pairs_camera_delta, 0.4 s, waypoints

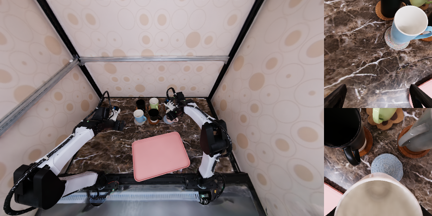R 73 54 823, -33 32 89, 71 -53 46, 79. L -308 108 738, 13 9 99, 97 19 -15, 95. Camera 798, 0 -64 -77

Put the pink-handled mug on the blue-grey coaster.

R: position x=-6 y=-7 z=+59 rotation rx=+1.1 ry=-0.3 rz=+0.0 grip=-14 | L: position x=+2 y=+0 z=+0 rotation rx=-0.2 ry=+0.7 rz=+0.8 grip=+1
